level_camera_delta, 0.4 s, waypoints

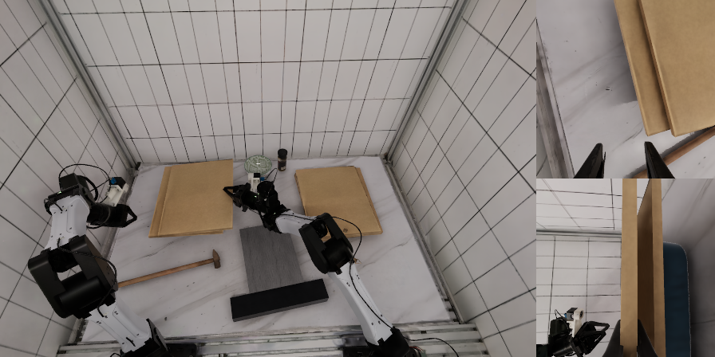R -152 815 635, -88 7 46, 8 100 0, 10. L -449 763 483, 22 88 43, 97 -17 -16, 35. Camera 919, 0 76 65, 100 0 0

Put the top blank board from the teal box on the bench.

R518418499511500516490 L509508481494512506499
